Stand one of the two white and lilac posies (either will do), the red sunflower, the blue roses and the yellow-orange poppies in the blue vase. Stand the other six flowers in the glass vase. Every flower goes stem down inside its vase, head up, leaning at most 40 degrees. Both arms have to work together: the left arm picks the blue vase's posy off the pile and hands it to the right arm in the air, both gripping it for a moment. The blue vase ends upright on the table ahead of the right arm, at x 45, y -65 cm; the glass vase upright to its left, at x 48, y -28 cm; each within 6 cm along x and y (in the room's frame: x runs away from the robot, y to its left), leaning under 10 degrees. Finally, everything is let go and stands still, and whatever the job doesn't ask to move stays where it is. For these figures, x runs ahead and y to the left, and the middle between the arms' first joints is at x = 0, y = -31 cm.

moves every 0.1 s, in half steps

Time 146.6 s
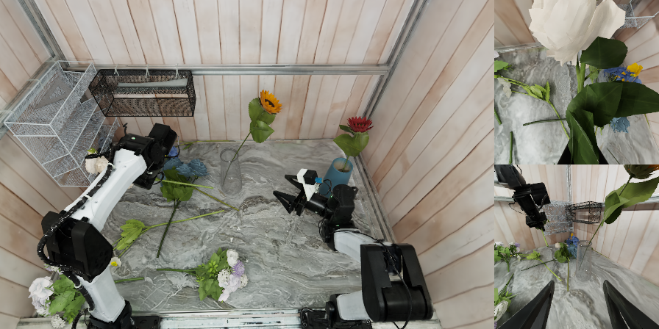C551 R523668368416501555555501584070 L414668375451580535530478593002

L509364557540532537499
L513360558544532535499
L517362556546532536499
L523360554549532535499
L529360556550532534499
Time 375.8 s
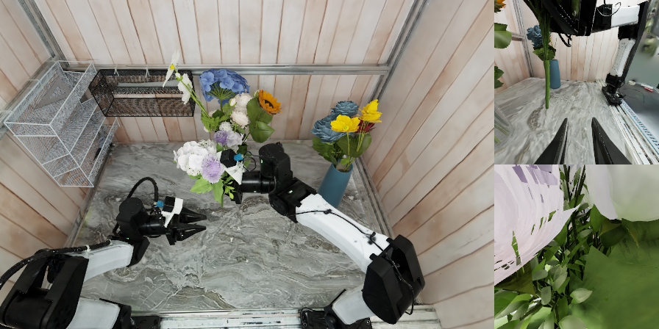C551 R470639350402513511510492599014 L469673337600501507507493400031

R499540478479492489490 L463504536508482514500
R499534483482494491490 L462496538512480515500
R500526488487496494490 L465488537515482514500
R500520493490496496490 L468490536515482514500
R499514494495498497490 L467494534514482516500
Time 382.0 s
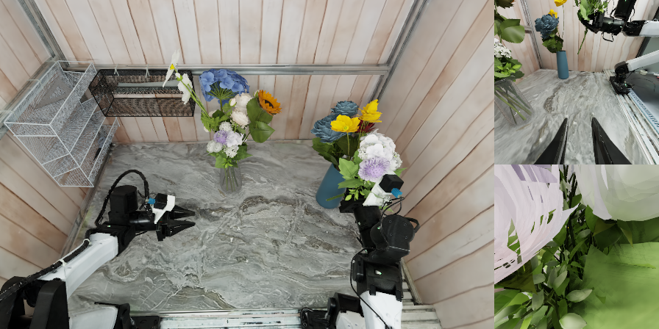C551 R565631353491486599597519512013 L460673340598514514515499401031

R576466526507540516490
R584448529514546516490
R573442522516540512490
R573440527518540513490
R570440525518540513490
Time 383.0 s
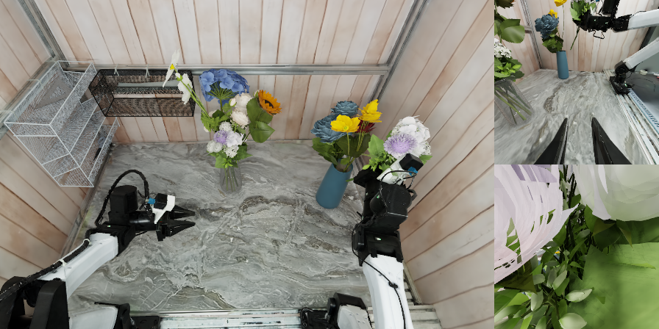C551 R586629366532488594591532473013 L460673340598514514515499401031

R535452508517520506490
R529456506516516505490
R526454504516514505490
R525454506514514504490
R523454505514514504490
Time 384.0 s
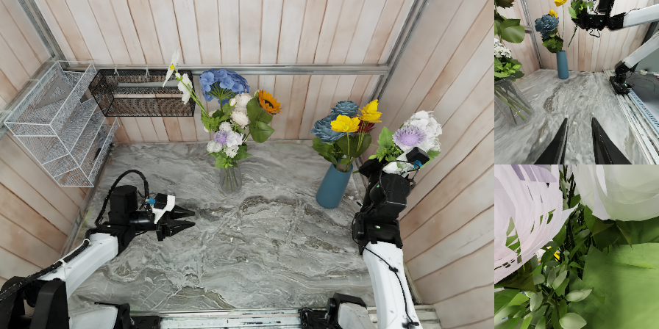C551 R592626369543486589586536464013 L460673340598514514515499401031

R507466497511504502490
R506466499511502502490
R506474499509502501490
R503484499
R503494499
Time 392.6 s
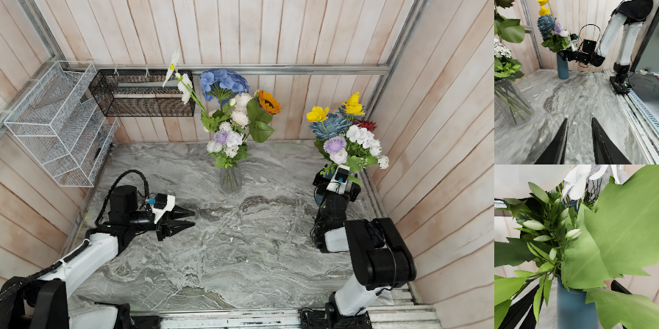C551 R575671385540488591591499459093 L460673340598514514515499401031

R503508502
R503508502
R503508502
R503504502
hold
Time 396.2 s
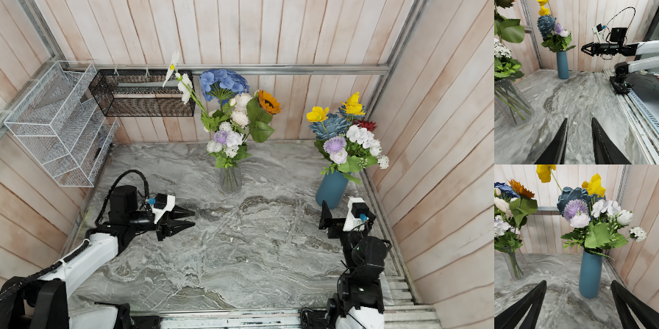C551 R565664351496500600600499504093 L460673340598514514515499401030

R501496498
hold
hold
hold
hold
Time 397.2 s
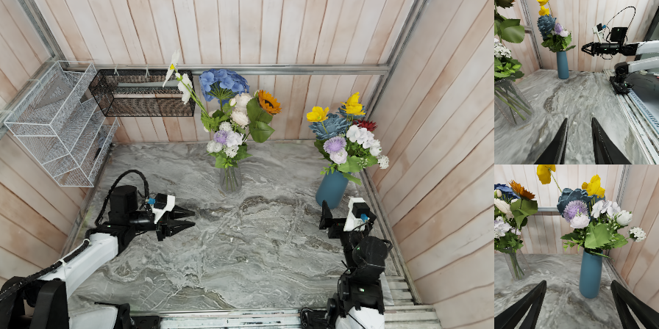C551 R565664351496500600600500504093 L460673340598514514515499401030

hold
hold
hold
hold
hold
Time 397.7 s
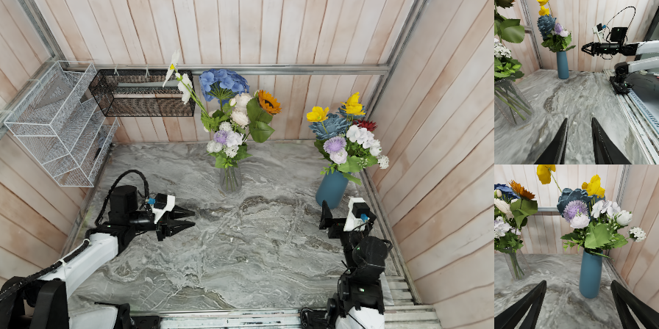C551 R565664350496500600600500504093 L460673340598514514515499401030

done
